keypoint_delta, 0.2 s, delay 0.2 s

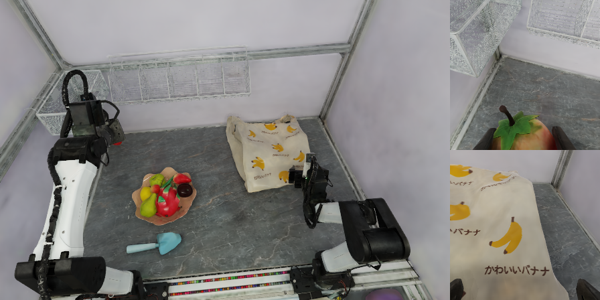R 307 776 524, 17 34 92, 98 -13 -14, 96. L -381 505 501, -31 54 78, 93 -1 37, 45. Camera 873, -2 78 63, 100 3 0

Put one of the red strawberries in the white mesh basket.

R500500500 L452445520485477510497474513
